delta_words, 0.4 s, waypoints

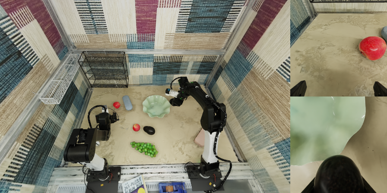R 233 775 578, -26 95 19, 46 -5 88, 53. L -294 810 491, -25 43 87, 97 10 23, 93. Camera 882, 0 77 63, 100 0 0

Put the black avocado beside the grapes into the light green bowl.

R left 97 up 8 away 11 tipaway 8 ccw 3 tipright 3 close 10 L right 0
